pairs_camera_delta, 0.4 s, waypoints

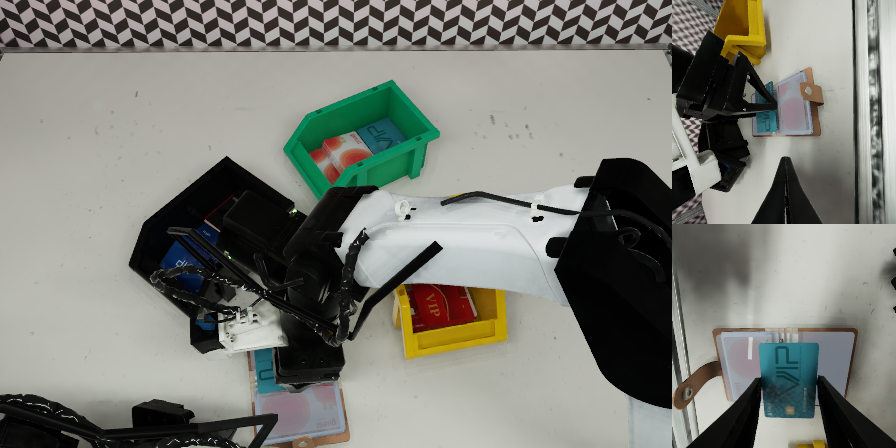R -47 152 723, -21 61 77, -16 -79 59, 53. L -113 207 653, 49 -10 87, 4 100 8, 0. Camera 715, 0 -58 -81

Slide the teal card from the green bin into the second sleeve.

R: position x=+0 y=+2 z=-8 rotation rx=-0.1 ry=-0.6 rz=+0.5 grip=-4 | L: position x=+0 y=+0 z=+0 rotation rx=-0.1 ry=-0.6 rz=+0.0
